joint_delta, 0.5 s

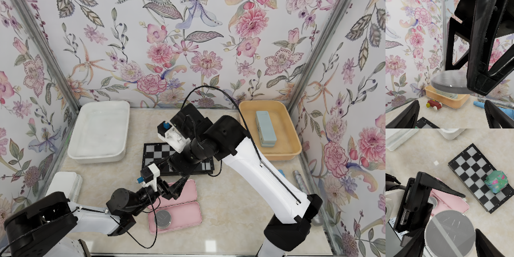R joints 50 98 121 -85 -2 -3, 231 -19 319, 28 39 -88, 81 -59 0, 63. L joints -53 88 22 86 0 0, 238 -9 267, 57 -75 35, -79 -61 0, 83. Camera -128 -48 898, 64 -1 -77, 0 -100 1

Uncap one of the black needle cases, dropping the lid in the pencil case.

R502501505501498503485 L495500512499504496499
